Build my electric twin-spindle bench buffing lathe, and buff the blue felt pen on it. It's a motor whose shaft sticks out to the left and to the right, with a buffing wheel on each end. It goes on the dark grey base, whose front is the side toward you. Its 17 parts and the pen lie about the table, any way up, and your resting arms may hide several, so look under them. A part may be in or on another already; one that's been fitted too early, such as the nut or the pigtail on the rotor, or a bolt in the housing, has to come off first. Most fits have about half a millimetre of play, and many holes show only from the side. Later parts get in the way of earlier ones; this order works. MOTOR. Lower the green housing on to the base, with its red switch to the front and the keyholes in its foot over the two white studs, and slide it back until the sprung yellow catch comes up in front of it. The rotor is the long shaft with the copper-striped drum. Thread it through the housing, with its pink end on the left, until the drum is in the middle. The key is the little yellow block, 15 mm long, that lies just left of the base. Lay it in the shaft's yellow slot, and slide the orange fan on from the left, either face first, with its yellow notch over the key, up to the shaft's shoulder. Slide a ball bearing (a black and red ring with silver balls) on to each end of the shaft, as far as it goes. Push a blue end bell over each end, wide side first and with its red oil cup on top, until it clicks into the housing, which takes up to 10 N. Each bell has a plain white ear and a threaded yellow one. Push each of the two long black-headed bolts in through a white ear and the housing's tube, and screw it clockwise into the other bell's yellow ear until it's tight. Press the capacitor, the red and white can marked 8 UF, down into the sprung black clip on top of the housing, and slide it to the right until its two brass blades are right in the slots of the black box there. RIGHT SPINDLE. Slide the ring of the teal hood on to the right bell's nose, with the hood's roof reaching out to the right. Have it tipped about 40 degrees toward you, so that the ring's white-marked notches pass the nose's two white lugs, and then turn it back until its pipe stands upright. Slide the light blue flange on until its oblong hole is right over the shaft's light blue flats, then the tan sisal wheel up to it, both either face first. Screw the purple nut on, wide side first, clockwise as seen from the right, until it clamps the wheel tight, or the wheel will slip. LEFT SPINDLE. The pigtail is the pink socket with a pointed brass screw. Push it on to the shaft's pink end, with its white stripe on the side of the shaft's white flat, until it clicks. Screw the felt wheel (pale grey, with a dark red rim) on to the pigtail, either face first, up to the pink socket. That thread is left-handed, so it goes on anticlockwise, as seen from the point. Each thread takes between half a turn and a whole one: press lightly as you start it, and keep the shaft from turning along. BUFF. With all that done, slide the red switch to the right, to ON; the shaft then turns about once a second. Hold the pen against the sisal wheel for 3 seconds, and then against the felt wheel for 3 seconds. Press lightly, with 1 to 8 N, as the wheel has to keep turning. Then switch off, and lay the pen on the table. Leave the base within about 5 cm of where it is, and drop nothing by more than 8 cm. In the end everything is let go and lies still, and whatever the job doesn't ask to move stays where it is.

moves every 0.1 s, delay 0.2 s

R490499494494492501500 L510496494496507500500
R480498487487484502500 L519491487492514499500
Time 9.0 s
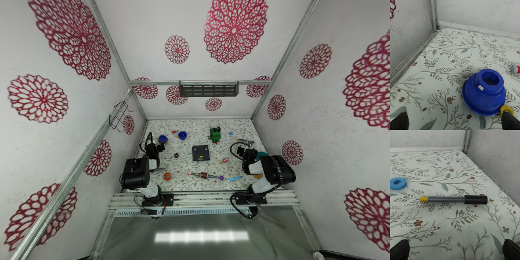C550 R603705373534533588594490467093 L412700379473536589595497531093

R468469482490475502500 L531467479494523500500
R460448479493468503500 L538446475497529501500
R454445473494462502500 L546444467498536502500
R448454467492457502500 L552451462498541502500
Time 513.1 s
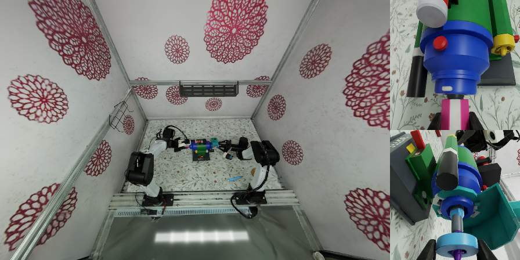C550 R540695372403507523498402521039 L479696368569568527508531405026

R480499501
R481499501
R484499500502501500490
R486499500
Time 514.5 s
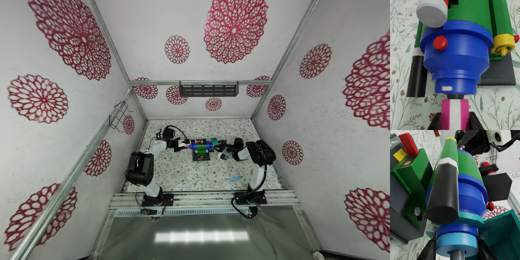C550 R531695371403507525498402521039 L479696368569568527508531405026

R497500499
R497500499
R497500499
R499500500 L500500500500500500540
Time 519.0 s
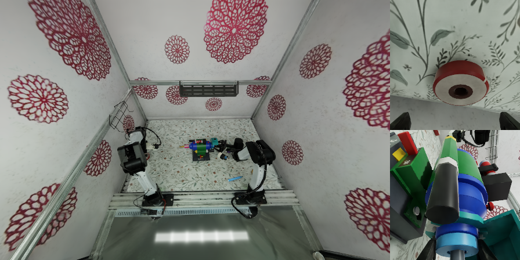C550 R531695371403506525499402520039 L392709358478597494526500404090

L497528500
L497526501501499500500
L496522501
L496513504
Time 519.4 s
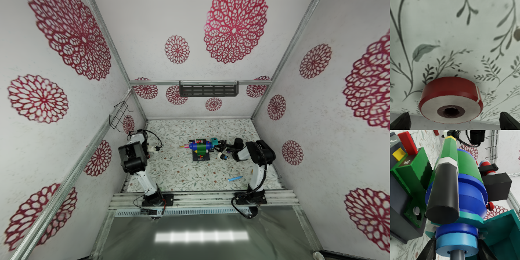C550 R531695371403506525499402520039 L393716356478597492527498404090

L498507503
L500504503
L500504501
L501504501
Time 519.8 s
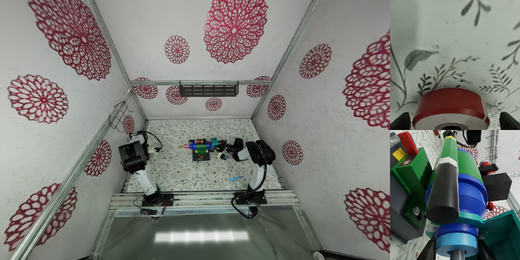C550 R531695371403506525499402520039 L392718356478597493527499404090

L501504501
L501504500
L501503500
L501502500
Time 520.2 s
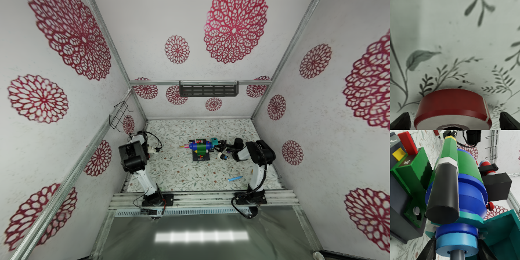C550 R531695371403506525499402520039 L392719357478597493527499404090

hold
hold
hold
L500500500499500500460
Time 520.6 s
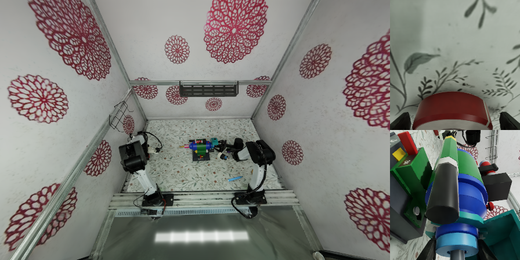C550 R531695371403506525499402520039 L392719357478597493527499404090

L500500500499500500460
L500500500499500500460
L500499500500500500460
L500499501500500500460
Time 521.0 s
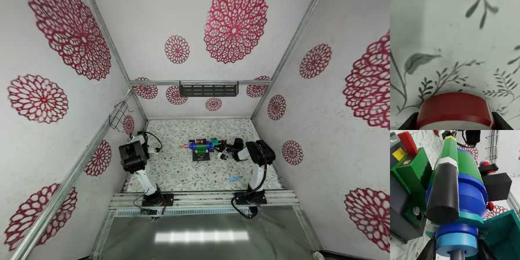C550 R531695371403506525499402520039 L392719357478597493527499404070

L500499501500500500460
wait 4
L504489503502501498490
L509478506504502496490
L517470517510505491490
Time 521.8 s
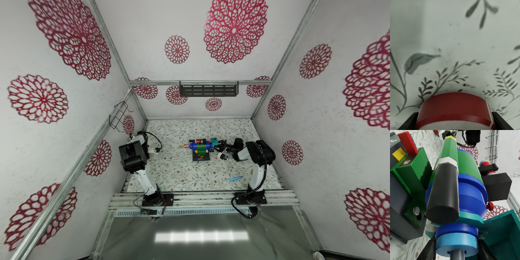C550 R531695371403506525499402520039 L392719357478597493527499404070

L526465527516507487490
L537461539524511482490
L545458548531514479490
L551457553535516476490
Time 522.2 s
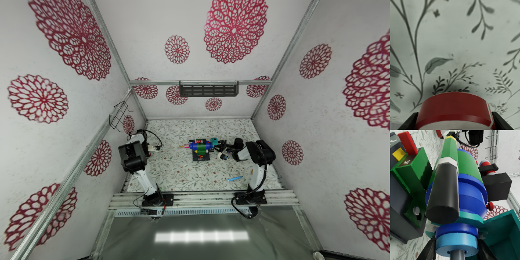C550 R531695371403506525499402520039 L396715362488599501524504403070

L553456556538518475490
L555457552539520475490
L557458547540522476490
L558459539540524477490
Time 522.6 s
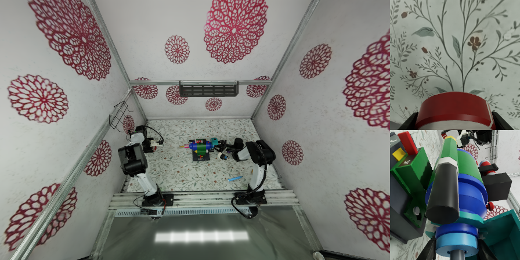C550 R531695371403506525499402520039 L409707375512595529514527405070

L559456536541526477490
L557453529542527478490
L557450523543528479490
L556448513544530480490
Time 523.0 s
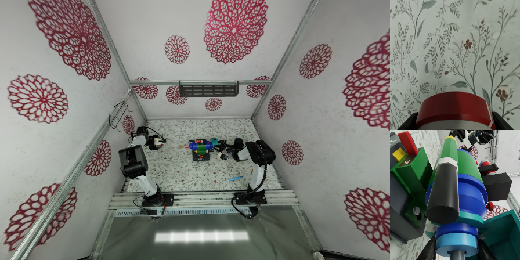C550 R531695371403506525499402520039 L424703383538578549505551414070

L555445506546531481490
L552447496546532482490
L550450488547533483490
L547458478546534485490
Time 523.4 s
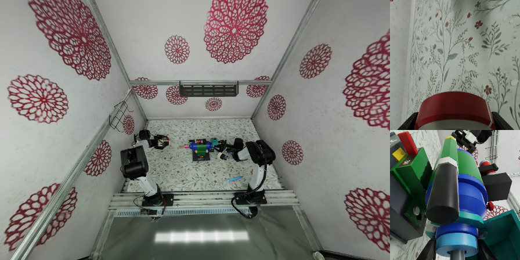C550 R531695371403506525499402520039 L438699384563552557499574433070

L545465470546535486490
L540478464542534486490
L537490460537533487490
L530496463530527489490
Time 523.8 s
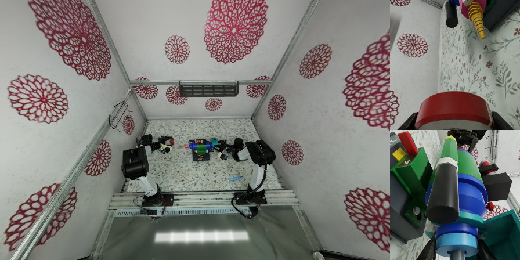C550 R531695371403506525499402520039 L451695378583523550496593463070

L525496467526523492490
L516489476521516494490
L510485484516511496490
L506484488512508497490
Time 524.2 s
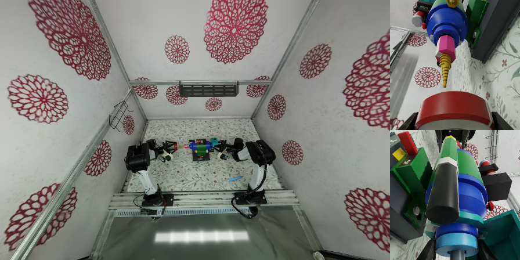C550 R531695371403506525499402520039 L458699370593508536499598481070

L505487490508507498490
L505490490505506498490
L504492490504506498490
L504493491503505498490
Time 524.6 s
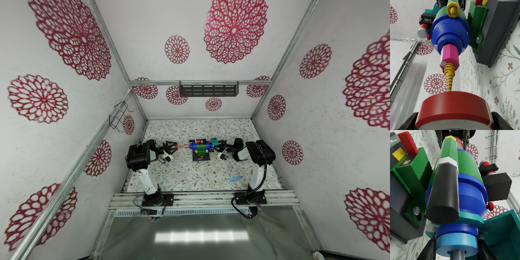C550 R531695371403506525499402520039 L459697370594504533500599488070

L502495494502503499490
L502496496
L500497499
L500497500
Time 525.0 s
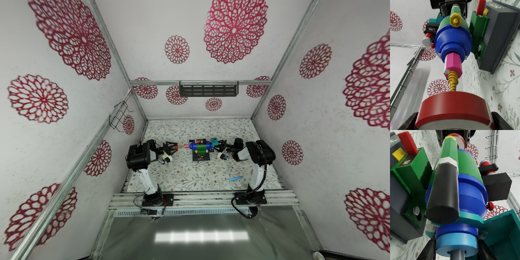C550 R531695371403506525499402520039 L460696367596502530501600490070

L500497501
L500498501
hold
hold
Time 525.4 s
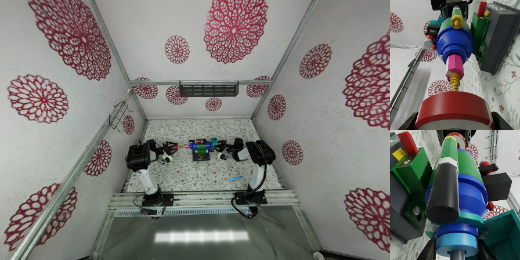C550 R531695371403506525499402520039 L460695367596502529501600491070

hold
L505500503
L510499505499497500490
L515500506
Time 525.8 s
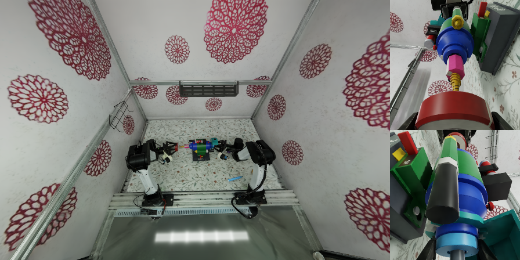C550 R531695371403506525499402520039 L460695367596502529501600491070

L516502507500496500490
L515504509500496500490
L515504508501496500490
L513504506501497500490
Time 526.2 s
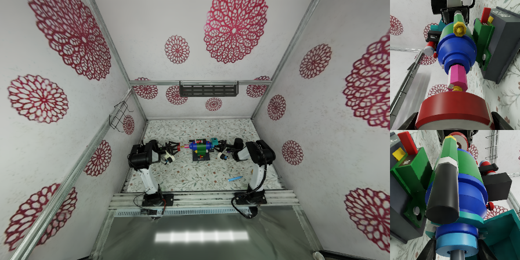C550 R531695371403506525499402520039 L466694367596502527501600491070

L512504505
L509504504
L509504503
L509504502
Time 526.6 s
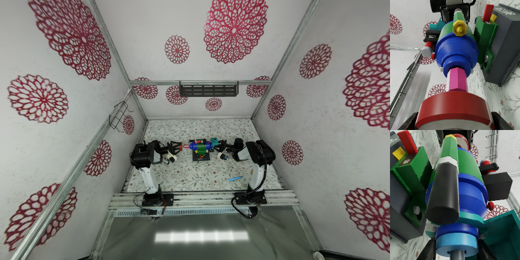C550 R531695371404506525499402521039 L468694368595502530501600491070

L509505502
L509505501
L509505501
L509505501
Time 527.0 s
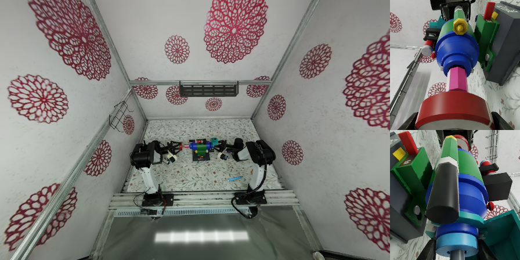C550 R531695371403506525499402521039 L468694368595502531501600491070

L509505501
L509505501
L509505501
L509505501
L509505501
L509505501
L506506501
L504506501
L502507502
L501507502499500500490
L503507501
L506506501500501500490
L505506501
L505506501
L505506501
L505506501
L505506501
L505506501
L504504501
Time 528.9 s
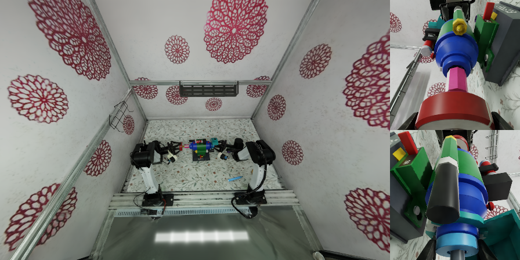C550 R531695371403506525499402520039 L469695368595502530501600491070

L498502503
L497502504
L497502504
L497502503
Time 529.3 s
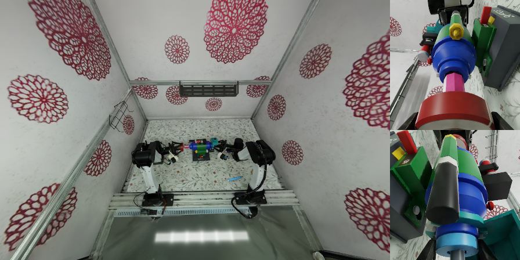C550 R531695371404506526499402520039 L471695367596502528500600493070

L497502502
L498502502
L498502502
L498502502
L498502502
L499502502
L499502502
L499501501
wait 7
L499501501499499500514
L499501501499499500513
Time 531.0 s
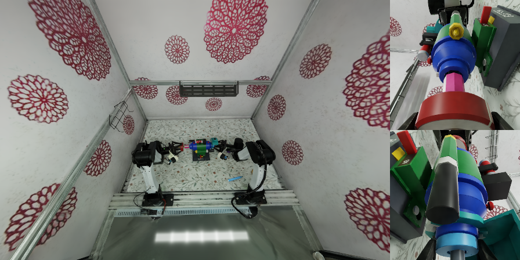C550 R531695371403506525499402520039 L471695367596502528501600492070

L499501501499499500512
L502498497
L504496495504503500500
L504496495504503500500
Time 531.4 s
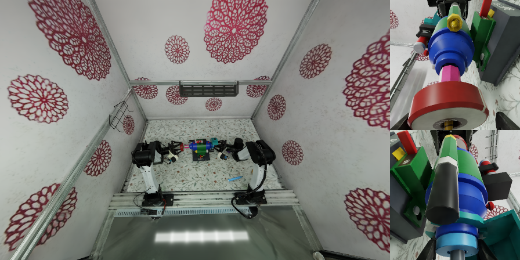C550 R531695371403506525499402520039 L469697369595503532501599488081

L504495495505504500500
L503495494505504500500
L503496492509507501500
L504498492512508502500
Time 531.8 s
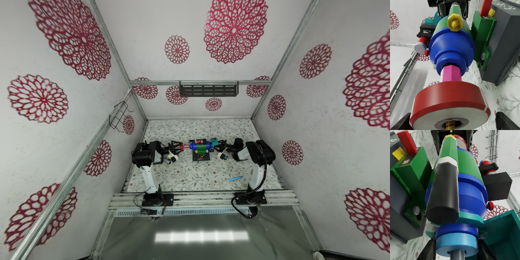C550 R531695371403506525499402520039 L469696369595502531501600490081

L504499495518510503500
L503499498522511503500
L502497502521510503500
L502495503518509503500
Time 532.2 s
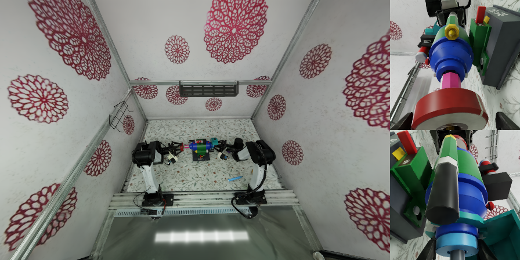C550 R531695371403506525499402520039 L470697367597501525499600501081

L502495501512507502500
L501497500507505501500
L501497499503503500500
L501496499503502500500
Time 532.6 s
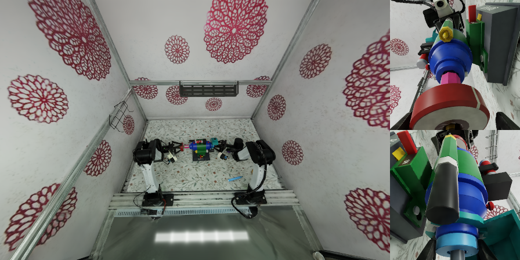C550 R531695371403506525499402520039 L470696368598500519497599514082

L501495500
L501496500
L501496500
L501496500
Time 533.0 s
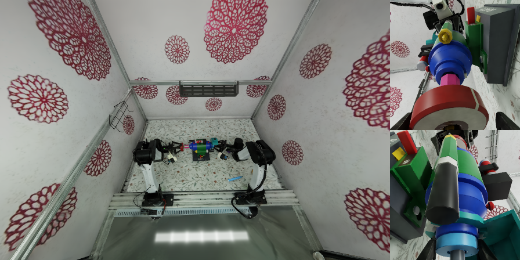C550 R531695371403506525499402520039 L470696368598500518497599515082

L501497501
L501498501
hold
hold
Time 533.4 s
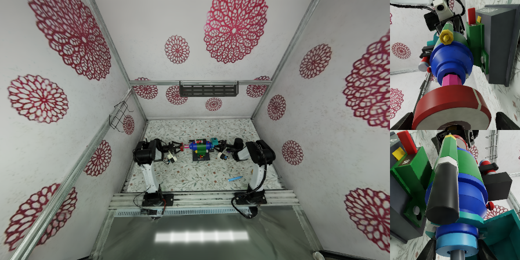C550 R531695371403506525499402520039 L471696368599500517497599517082

hold
hold
L500500500499500500495
L500500500499500500495
L500500500499500500495
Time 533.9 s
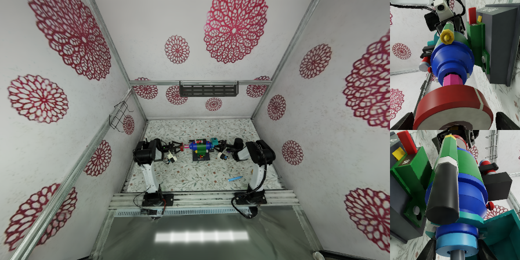C550 R531695371403506525499402520039 L471695368599500517497599517080

L500500500499500500495
L500500500500500500495
L500499500500500500495
L500500500500500500495
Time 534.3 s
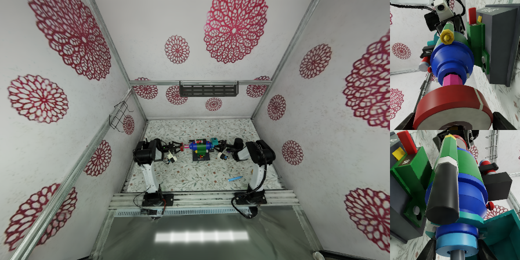C550 R531695371403506525499402520039 L471695368599500517497599517073

L500500500500500500495
L500500500500500500495
L500500500500500500495
L500500500500500500509
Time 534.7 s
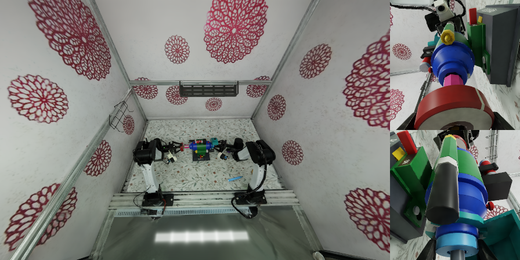C550 R531695371403506525499402520039 L471695368599500516497599517071

hold
hold
hold
L503500499479500497500
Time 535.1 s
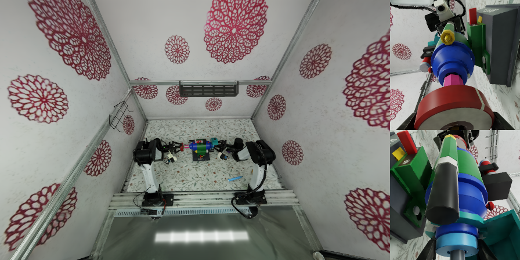C550 R531695371403506525499402520039 L471695368599500516497599517071

L505500498459501494500
L505500498441501492500
L506500499431501490500
L505500500425500489500
L504500500424500489500
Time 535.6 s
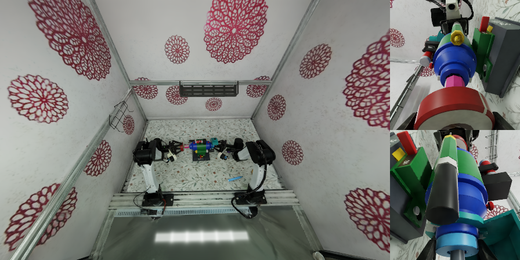C550 R531695371403506525499402521039 L471695368599500516504597475071

L502500501424499489500
L501500502425499490500
L501501502426499490500
L500501502425499490500
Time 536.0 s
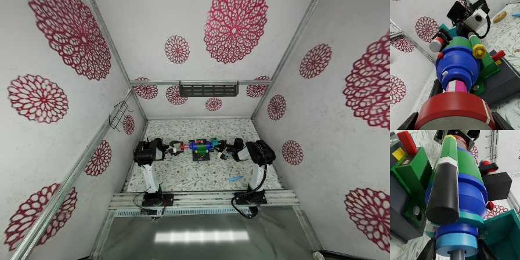C550 R531695371403506525499402521039 L473695367599500514512554417071

L500501502425498490500
L501500502425499490500
L501500502426499490500
L501499502426499490500
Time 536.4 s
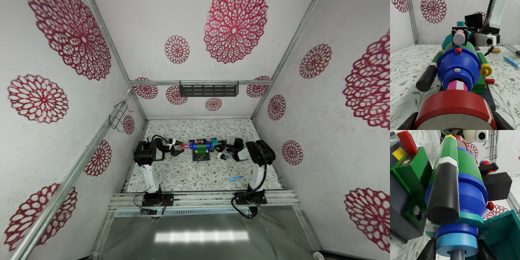C550 R531695371403506525499402520039 L473696367599500514514483402071

L501499502427499490500
L501499502427498490500
L501498502428498490500
L501499503428498490500
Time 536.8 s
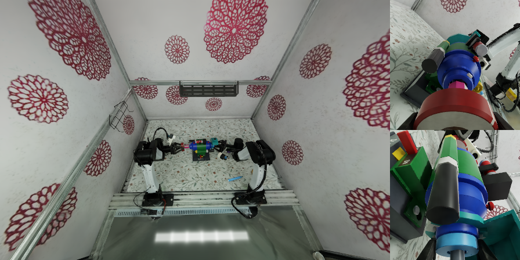C550 R531695371403506525499402520039 L473696367599500514508420440071

L500499503428498490500
L500499503429498490500
L500500502450498493500
L500500502471498496500
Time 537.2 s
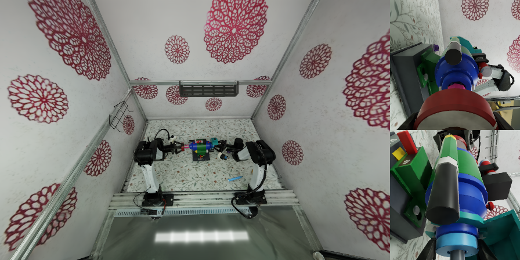C550 R531695371403506525499402520039 L473695367599500514499400509071

L500501502487498498500
L500501501495499499500
hold
L500502501
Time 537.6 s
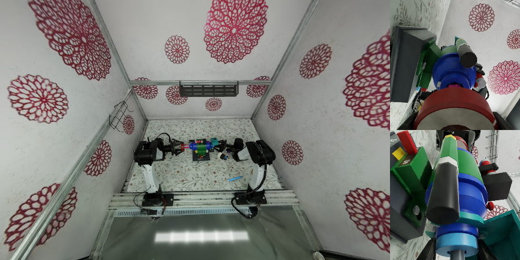C550 R531695371403506525499402520039 L474695367599500514495407536071

L500502501503499500500
L500502501503499500500
hold
hold
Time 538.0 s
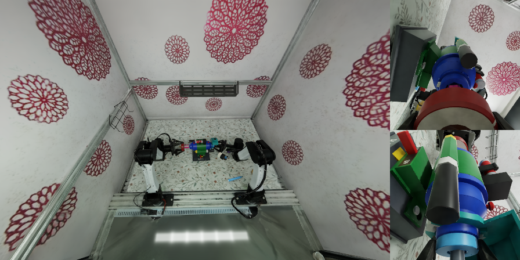C550 R531695371403506525499402520039 L474695367599500515494407535071

hold
hold
hold
hold
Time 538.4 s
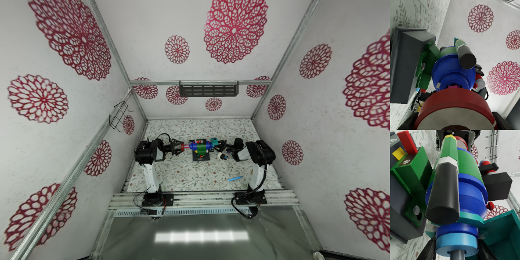C550 R531695371403506525499402520039 L474695368599499515494406534071

L500501500499500500514
L500501500500500500512
L500501500500500500506
hold
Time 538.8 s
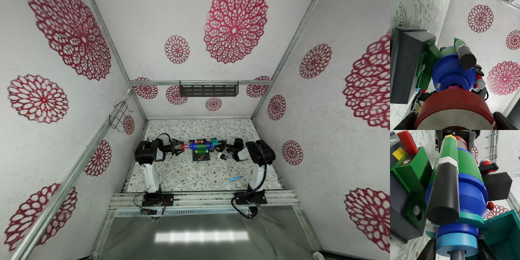C550 R531695371403506525499402520039 L474695368599499515494406534083

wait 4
L497500499520500503500
L495500499541500506500
L495500499558500509500
L496500499567500510500
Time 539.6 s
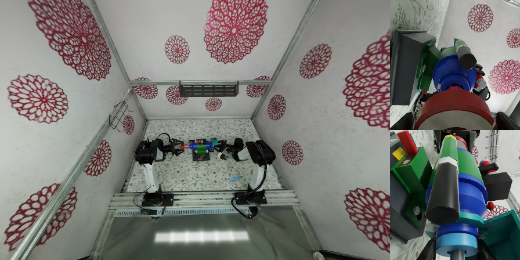C550 R531695371403506525499402520039 L474695368599499515496402521083

L497499499571500511500
L497498499574500511500
L497497499575500511500
L497496499576500511500
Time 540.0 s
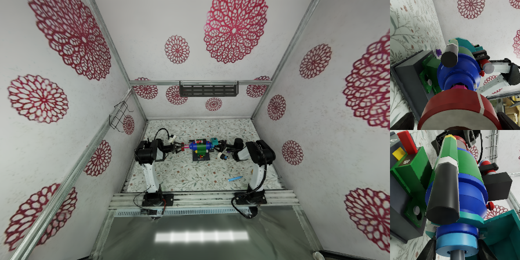C550 R531695371403506525499402520039 L474696367599500515506410458083

L496496499576500511500
L496496499577500511500
L497496499578500511500
L497496499578500511500
